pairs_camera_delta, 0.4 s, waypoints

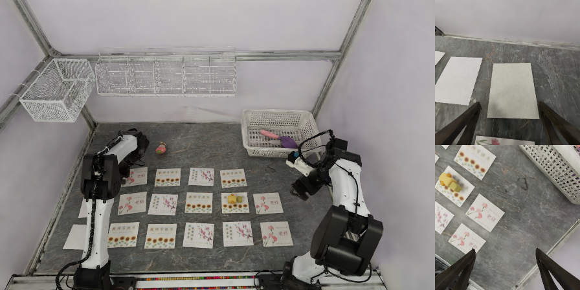R 306 148 837, -23 40 89, 75 -50 43, 91. L -460 131 989, -74 55 38, -21 -73 65, 91. Camera 883, 1 -63 -78

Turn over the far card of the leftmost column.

R: position x=+0 y=+0 z=+0 grip=+1 | L: position x=-4 y=-7 z=+1 rotation rx=+1.3 ry=-2.2 rz=+3.3 grip=+1
